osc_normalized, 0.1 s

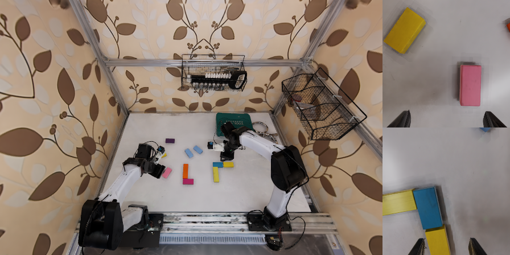R 324 -113 75, 5 22 -97, 98 -20 1, 42. L 250 255 75, 36 -20 -91, -48 -88 0, 73. Camera -127 59 889, 63 1 -77, 1 -100 -1

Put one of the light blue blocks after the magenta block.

[0.043, 0.076, -0.007, -0.001, 0.004, -0.072, -0.03, 0.000, 0.000, 0.000, 0.000, 0.000, 0.000, -0.56]
